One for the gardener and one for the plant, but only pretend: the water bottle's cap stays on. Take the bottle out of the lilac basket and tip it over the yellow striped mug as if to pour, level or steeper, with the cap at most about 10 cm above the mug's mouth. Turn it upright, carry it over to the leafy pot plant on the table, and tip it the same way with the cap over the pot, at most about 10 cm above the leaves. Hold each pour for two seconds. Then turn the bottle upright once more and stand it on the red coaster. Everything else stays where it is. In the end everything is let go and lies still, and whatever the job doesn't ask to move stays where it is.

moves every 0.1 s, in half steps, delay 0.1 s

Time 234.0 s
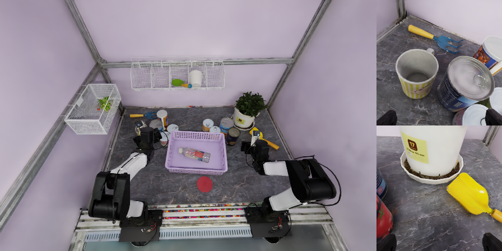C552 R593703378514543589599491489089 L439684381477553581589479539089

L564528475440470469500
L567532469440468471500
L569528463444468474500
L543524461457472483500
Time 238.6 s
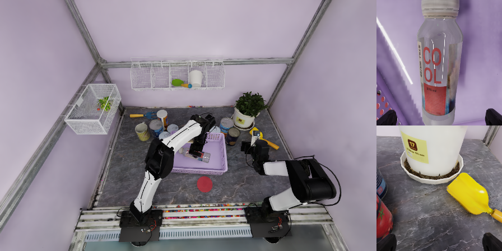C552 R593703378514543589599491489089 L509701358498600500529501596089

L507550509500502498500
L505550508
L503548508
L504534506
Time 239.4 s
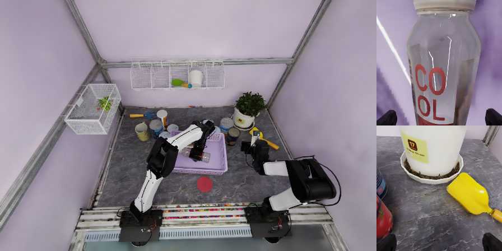C552 R593703378514543589599491489089 L510711358497600499529502596089

L500524504
L500522504
L498522504
L498520502500502500460
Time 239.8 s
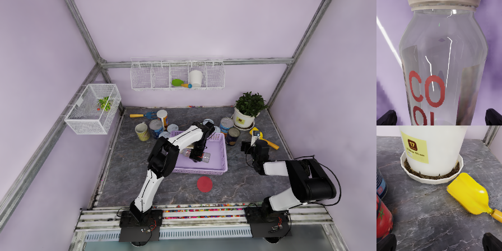C552 R593703378514543589599491489089 L510713358498600499529502596089

L498518500500502500460
L498514502500502500460
L496512502500502500460
L496512504500502500460
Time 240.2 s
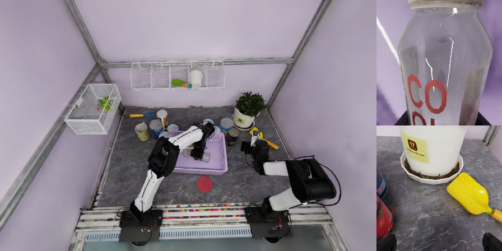C552 R593703378514543589599491489089 L510714358498600499529502596055

L496512502500502500460
L498512502
L498510500
L498508500
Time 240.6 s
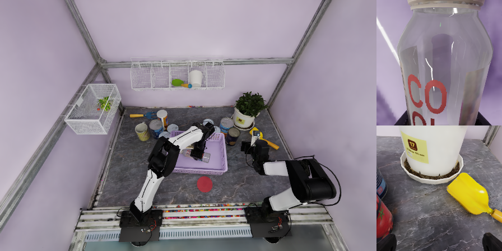C552 R593703378514543589599491489089 L510714358498600499529502596055

L500508500
L500508500
L498508500
L498508500
L498508500
L500508500
L500484500502502500490
L500460500504504498490
L491418509506504494490
L479378518511506491490
L459346533515508485490
L460364529513506485490
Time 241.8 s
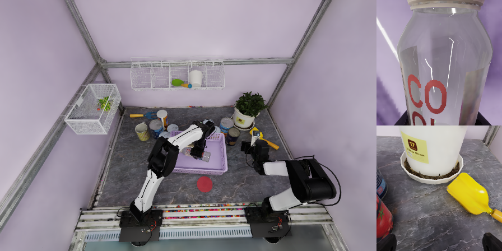C552 R593703378514543589599491489089 L509707360499600500532500595055

L443362534513506485490
L427374537513510483490
L411374543514512479490
L405382543516512477490
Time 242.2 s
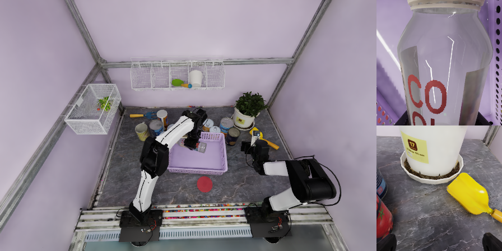C552 R593703378514543589599491489089 L501694366505600504533494594055

L411392539520514477490
L426406531520516477490
L455426517515516483490
L453436515515516483490
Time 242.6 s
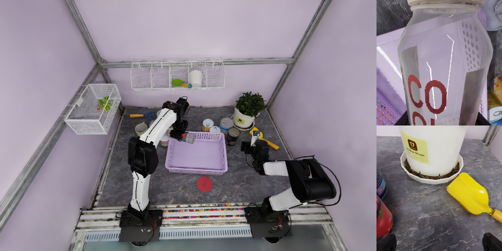C552 R593703378514543589599491489089 L484684375515598510534486593055

L445438518517514481490
L428432523522512478490
L438434519521510482490
L440440520526510480490
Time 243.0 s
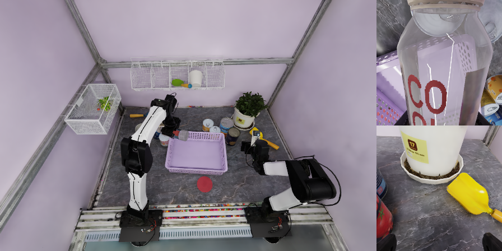C552 R593703378514543589599491489089 L475681377521597510535483592055

L444446520528514478490
L434448521530514476490
L446446524528512480490
L446452526532512480490
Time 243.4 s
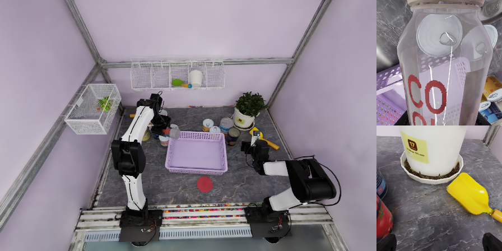C552 R593703378514543589599491489089 L461680380530594515535475590055

L456458521532512480490
L458462519530512480490
L458458521529510482490
L466454522529510484490
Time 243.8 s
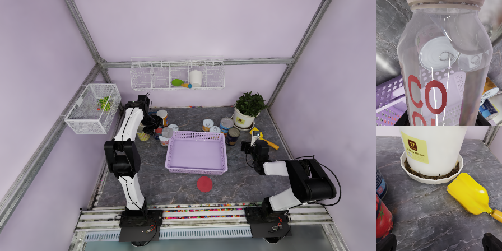C552 R593703378514543589599491489089 L454681381537591518535469588055

L479458516527510486490
L485462513525508488490
L487462511523506490490
L487460511523506490490
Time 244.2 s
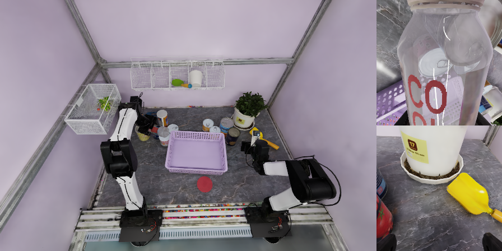C552 R593703378514543589599491489089 L449682382542588521535463586055

L485458513523504490490
L485460513523504492490
L485462511521504492490
L491460511521504494490
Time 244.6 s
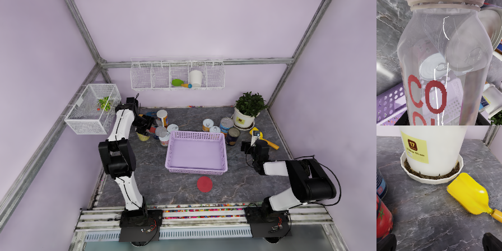C552 R593703378514543589599491489089 L446682383545586523534459585055

L497460510518504495490
L501460508518504495490
L503462508516502495490
L501462508516502495490
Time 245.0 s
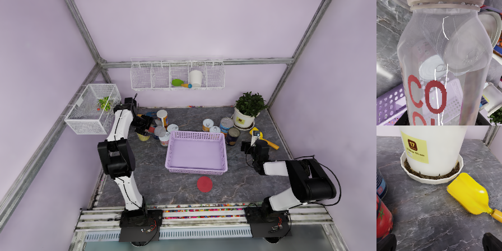C552 R593703378514543589599491489089 L446682383546585524535458584055

L501460508516502497490
L500462506514502497490
L500468504512500499490
L500478504508500499490
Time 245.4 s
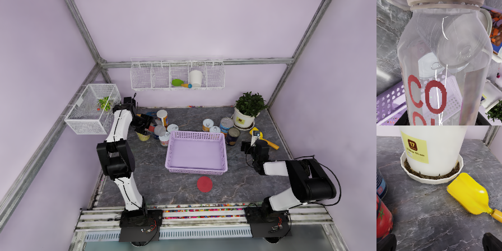C552 R593703378514543589599491489089 L446679384547584527535454582055

L500490504
hold
hold
hold
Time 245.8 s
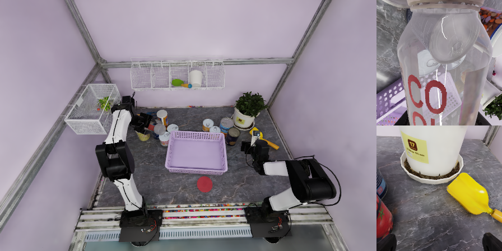C552 R593703378514543589599491489089 L446677384548582530534451580055

L500504502
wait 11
L500502502506502502490
L502500506514506505490
L503498508527512510490
L505490508537518515490
L505474510549520518490
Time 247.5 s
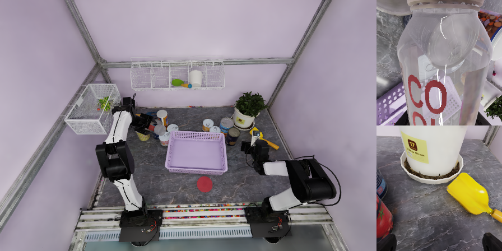C552 R593703378514543589599491489089 L446680385548581533538447576055

L505464518559522520490
L504464522560524523490
L504466524562524523490
L504468528562524523490
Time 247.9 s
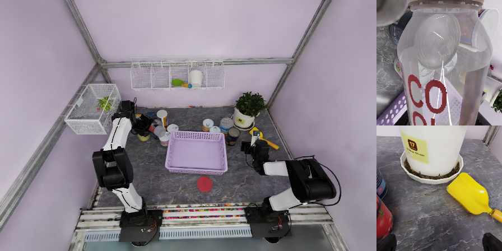C552 R593703378514543589599491489089 L446678385546576546547436560055

L504466526562524523490
L506460529564524523490
L508454531566526523490
L510450529568526523490
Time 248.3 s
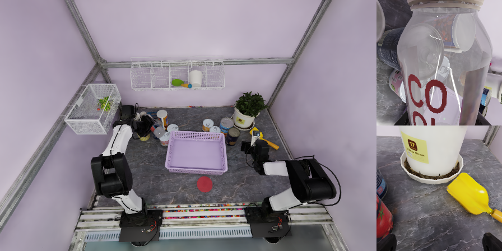C552 R593703378514543589599491489089 L446677387544567560560428536055

L510448527568526523490
L512446525568528523490
L512442525570528523490
L514440523570528523490
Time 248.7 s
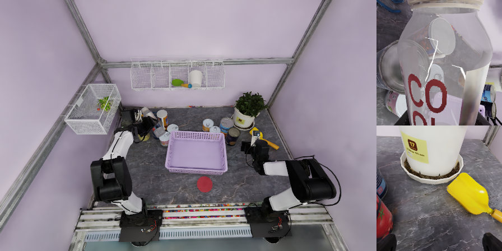C552 R593703378514543589599491489089 L448676389546557568568428514055

L512438521572526523490
L511436519572526523490
L509432519572526523490
L509430517572526525490
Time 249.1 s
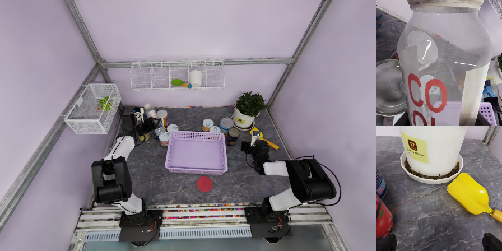C552 R593703378514543589599491489089 L449673392551541576574435485055

L511432515572526525490
L515440511570526525490
L517448509568526525490
L521456510566526525490
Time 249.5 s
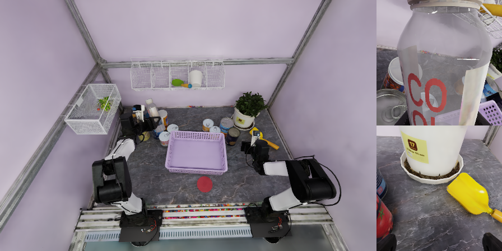C552 R593703378514543589599491489089 L451666394557524578577450460055

L523462508566526525490
R500488494502492502500 L528466504566526525490
R501476488506486504500 L534466503566526525490
R491456481510474507500 L558468498562528523490
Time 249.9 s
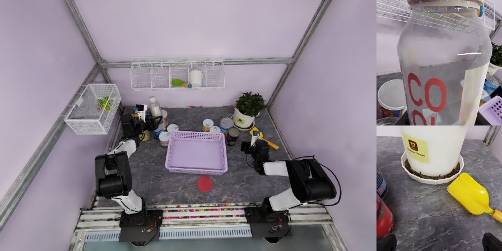C552 R594702378511542590599492491089 L454664396565511576575470441055

R480444478512464507500 L581472496556530522490
R475460484508466505500 L573476493545524517490
R465470487504466504500 L577480492535522513490
R459482489500464506500 L577482494529518508490
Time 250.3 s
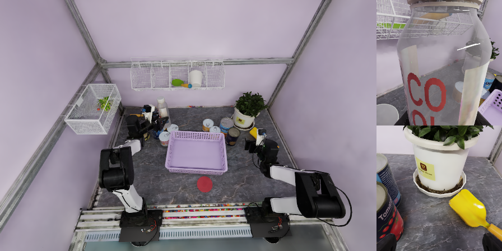C552 R593693376499534594600496503089 L466663395574503567567487427055

R457474489502464506500 L585484496526518506490
R467472491504470504500 L570484499522514506490
R462462497508470505500 L572482501522512504490
R458456501508470507500 L572480503520510503490
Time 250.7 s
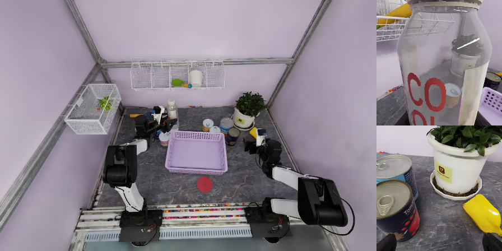C552 R589690375486534593599498515089 L477664394580502559559491420055

R454444505510468507500 L582484504518512503490
R462448505510474505500 L568484505516508501490
R462448505512472505500 L570488503514508501490
R458450503510470507500 L570492505514506501490
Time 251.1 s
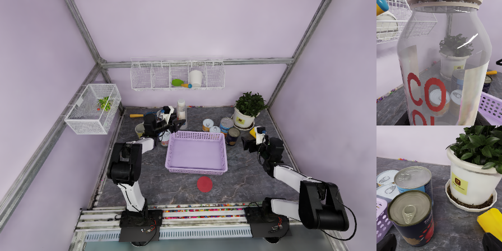C552 R583684375472529592596501529089 L491664392586501551551494414055

R452444502510468507500 L582490506514508499490
R460448503510474505500 L566488507512504499490
R458446501510472505500 L570488503512506499490
R454446501510470507500 L570488503512504499490
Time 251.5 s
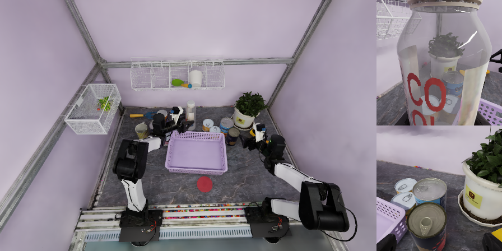C552 R578678376461525589592502539089 L502666392589501545545495411055

R448438502512468507500 L582490504512506499490
R454448501510472505500 L566494505510504499490
R450452498508472507500 L570496501508504499490
R448454498508470507500 L572496503508504499490
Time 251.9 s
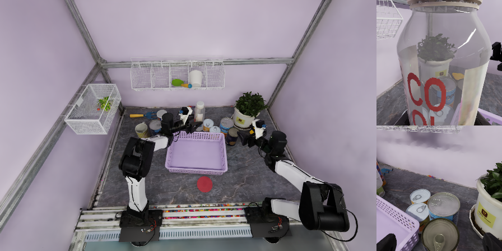C552 R573671377450518585586502550089 L514666391592500540540496408055

R442448500508466507500 L584498504508506497490
R452456500506472506500 L568498505506504498490
R452456498506472506500 L570502499504504498490
R454460497503474508500 L564500501504502498490
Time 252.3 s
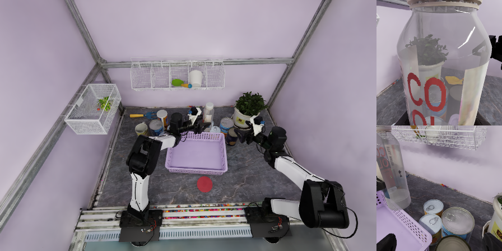C552 R566664377439513578579501561089 L526667390594499534534497406055

R454460499503474508500 L564498503506502496490
R460460497504476506500 L556500502504502496490
R466466497504480506500 L546500501
R472470498504482504500 L538498503
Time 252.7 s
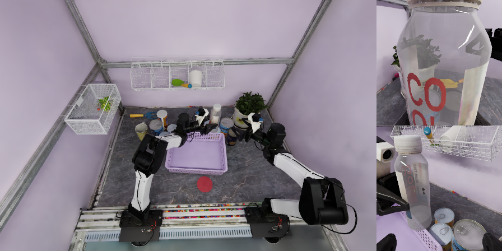C552 R560658377430509571571501570089 L536668388596499530530497405055

R474476498502486504500 L530494506504498498490
R478476498502488504500 L528494506
R478476498502488504500 L526496506
R482478501502490504500 L524498504502498498490
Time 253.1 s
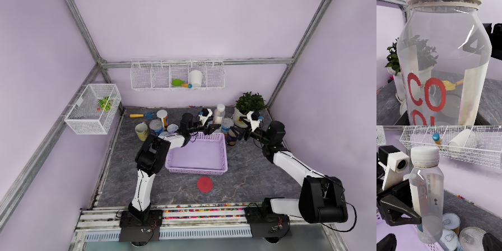C552 R558656377426508567568501574089 L539668388596499529529497404055

R482480501502490504500 L524498504
R482480501502490504500 L524498504504498496490
R484480501504490502500 L520496505
R488480501504492502500 L514496505
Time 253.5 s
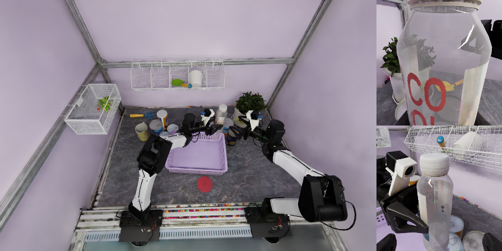C552 R556655377424507565565502576089 L542669388596499528528497404055

R490484501502494502500 L510492507504498496490
R492486499 L508488507506496496490
R492486501 L508488507506496496490
R492488501 L506490504504496496490
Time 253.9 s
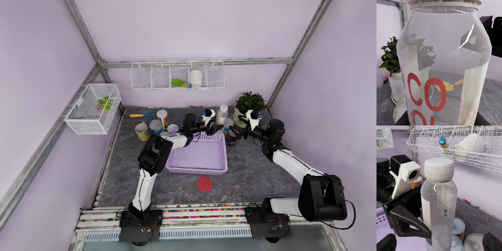C552 R556654377423506564564501577089 L543669388596499528528497404055

R494490502 L506492504
R496496500 L504492502
L502492502
L500492500
